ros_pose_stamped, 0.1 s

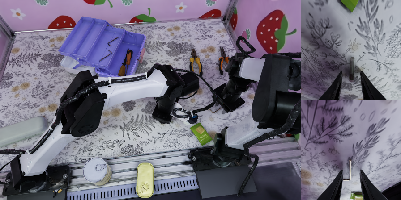R 190 -371 18, -1 0 -100, -90 -44 1, 38. L 176 -138 20, 0 0 -100, -87 50 0, 39. Camera -132 -45 697, 50 -6 -86, -12 -99 0
right_pose: {position: {x: 0.1901, y: -0.3715, z: 0.0177}, orientation: {x: 0.849, y: -0.528, z: -0.003, w: 0.003}}
right_gripper: {position: 0.0378}
left_pose: {position: {x: 0.1759, y: -0.1383, z: 0.0197}, orientation: {x: -0.500, y: 0.866, z: 0.001, w: 0.003}}
left_gripper: {position: 0.0393}

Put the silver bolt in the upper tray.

right_pose: {position: {x: 0.1901, y: -0.3714, z: 0.0180}, orientation: {x: 0.850, y: -0.527, z: -0.003, w: 0.003}}
right_gripper: {position: 0.0376}
left_pose: {position: {x: 0.1760, y: -0.1397, z: 0.0178}, orientation: {x: -0.500, y: 0.866, z: -0.002, w: 0.003}}
left_gripper: {position: 0.0403}
